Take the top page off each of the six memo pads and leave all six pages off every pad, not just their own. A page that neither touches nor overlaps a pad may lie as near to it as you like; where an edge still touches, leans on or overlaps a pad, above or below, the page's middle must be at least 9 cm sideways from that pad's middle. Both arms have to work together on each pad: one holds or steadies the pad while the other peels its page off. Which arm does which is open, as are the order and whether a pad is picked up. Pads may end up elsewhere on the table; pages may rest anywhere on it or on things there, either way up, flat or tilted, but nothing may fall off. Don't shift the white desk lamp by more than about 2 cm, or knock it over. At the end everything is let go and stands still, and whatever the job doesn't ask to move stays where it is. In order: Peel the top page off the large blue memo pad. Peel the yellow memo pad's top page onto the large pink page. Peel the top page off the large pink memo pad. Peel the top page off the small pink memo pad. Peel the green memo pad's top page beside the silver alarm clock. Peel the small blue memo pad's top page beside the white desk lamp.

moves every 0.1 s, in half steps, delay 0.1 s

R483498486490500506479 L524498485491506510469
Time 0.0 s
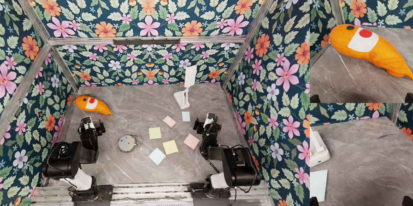C555 R579722374517535592598502482094 L405720370469526591595503531094

R466496472481502512479 L548494468481514520469
R451488462476504517467 L568490454474520531460
R452484460473508520478 L567490448471520536467
R458494458466512521467 L561508442464518541460
R463506448461514520478 L556526437460516542463
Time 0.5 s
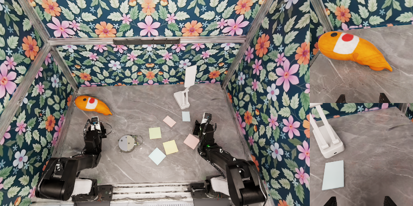C555 R568719369510546588598509484043 L420714365479529594597518516024

R464510444459516519488 L554532435457518543476
R464508442459516517500 L552532434459518546500
R466504443461518518500 L550528436461520546500
R466502443463518516500 L550516442467520546500
R466498443463518516500 L549504446471520545500
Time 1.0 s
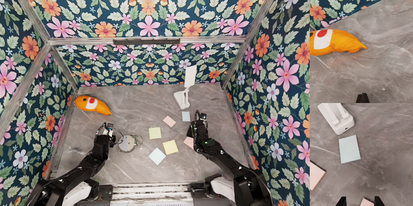C555 R559720361507565576596516478031 L434717354488542590592539494000

R464496442466518515500 L551498448476522544500
R464498444466518515500 L549498448478522542500
R462502444464518514500 L547498447480524543500
R462506444462518514500 L547496447482524541500
R460504443462518514500 L549494450485526540500
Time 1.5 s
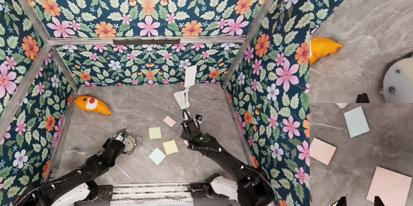C555 R549719352504579561593520469031 L450718344497553585577555468000

R458502443462518514500 L548496452487526538500
R456504441462518514500 L548498454487528538500
R456504441462516514500 L550498454489530539500
R454506440462516514500 L554498455491530537500
R456508441460516513500 L555498455494532536500
